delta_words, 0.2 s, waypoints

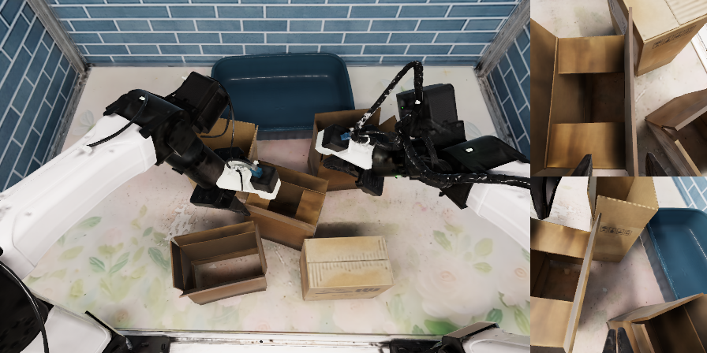R 109 526 313, -71 63 33, 22 -24 94, 0. L -43 543 250, 56 81 -14, -34 7 -94, 38. Camera 715, -2 88 48, 100 2 0

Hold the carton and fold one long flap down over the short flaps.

R left 4 down 9 near 6 tipnear 3 ccw 1 L down 1 near 5 tipaway 0 close 1
